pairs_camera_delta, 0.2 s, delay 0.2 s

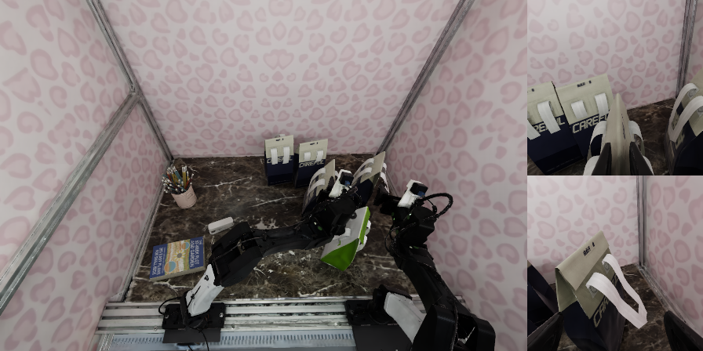R 462 54 778, 17 -71 68, 97 22 -2, 89. L 244 18 759, 20 -73 65, 97 22 -5, 17. Camera 877, -1 -63 -77

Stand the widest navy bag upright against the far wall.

R: position x=+0 y=+0 z=+0 | L: position x=-4 y=-4 z=-5 rotation rx=+0.5 ry=-0.2 rz=-0.7 grip=-17
